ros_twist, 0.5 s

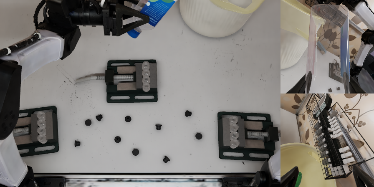R 542 -215 391, 62 76 -20, 64 -35 69, 93. L 383 0 246, -1 -100 -1, -85 0 53, 52. Camera -34 3 878, 33 1 -94, 0 -100 -1

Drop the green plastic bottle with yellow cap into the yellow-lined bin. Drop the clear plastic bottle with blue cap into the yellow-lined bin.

right_twist: {linear: {x: 0.001, y: 0.001, z: 0.002}, angular: {x: 0.01, y: 0.00, z: 0.01}}
right_gripper: {position: 0.094}
left_twist: {linear: {x: 0.001, y: -0.001, z: 0.001}, angular: {x: 0.00, y: 0.00, z: 0.00}}
left_gripper: {position: 0.012}
